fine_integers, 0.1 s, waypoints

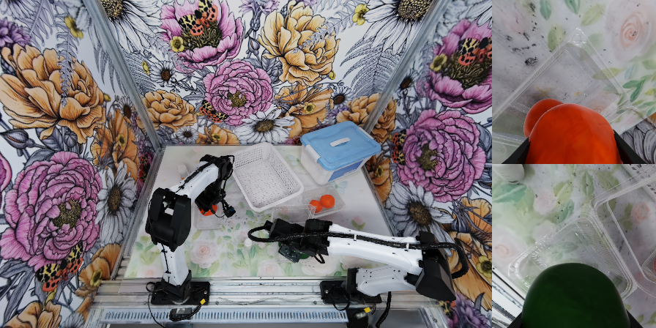R 141 -88 119, 32 4 -95, 81 -53 25, 63. L 293 226 110, -12 25 -96, -77 59 25, 65. Camera -120 74 891, 64 0 -77, 0 -100 0
14136,-8774,11929,26044,14497,4621,6269,29310,22610,11008,13501,-27992,-4358,6452

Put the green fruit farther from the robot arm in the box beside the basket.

14015,-9897,12313,25903,14248,4102,5770,28102,22722,12026,13453,-27691,-4647,5906
